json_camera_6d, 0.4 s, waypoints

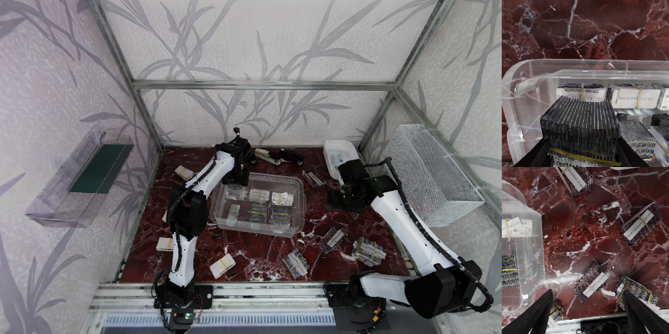R 328 143 787, 3 36 93, 99 11 -7, 81. L -61 73 921, 2 49 87, 99 9 -7, 59. Camera 883, 1 -63 -77
{"right": {"position": [0.328, 0.143, 0.787], "rotation": [0.125, -0.927, 0.355, 0.992, 0.107, -0.070], "gripper": 0.081}, "left": {"position": [-0.061, 0.073, 0.921], "rotation": [0.116, -0.868, 0.482, 0.993, 0.092, -0.073], "gripper": 0.059}}

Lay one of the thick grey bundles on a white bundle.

{"right": {"position": [0.328, 0.143, 0.787], "rotation": [0.125, -0.926, 0.355, 0.992, 0.107, -0.071], "gripper": 0.080}, "left": {"position": [-0.058, 0.078, 0.958], "rotation": [0.129, -0.856, 0.500, 0.991, 0.101, -0.084], "gripper": 0.019}}
